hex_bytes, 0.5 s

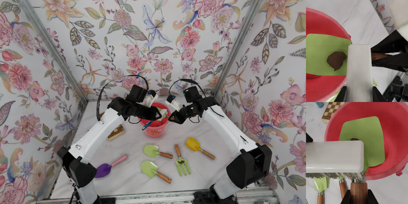R 83 589 416, -61 76 23, 59 23 78, 21. L 4 544 403, 64 72 28, 74 -46 -49, 33. Camera 822, -2 73 68, 100 3 0

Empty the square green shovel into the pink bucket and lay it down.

80A7FE7FC80680C804FFF8118047EA7FB81A802FFF
